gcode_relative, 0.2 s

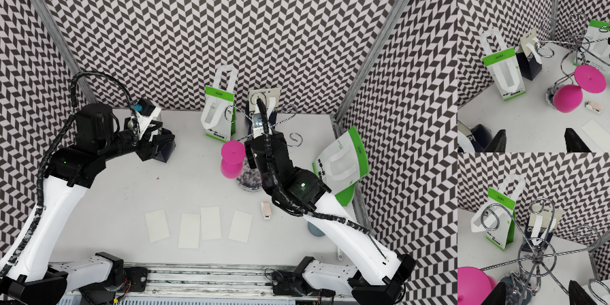R 313 -140 388, 94 4 -35, 14 -95 27, 52. L 310 128 401, 63 -67 -39, -74 -67 -4, 54. Camera -130 -38 970, 55 -1 -83, 2 -100 3

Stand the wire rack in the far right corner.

T1 G91 G1 X15.8 Y0.9 Z-8.9 A-0.4 B0.0 C-0.2 S52.6
T2 G91 G1 X0.0 Y0.0 Z0.0 A0.0 B0.0 C0.0 S54.3
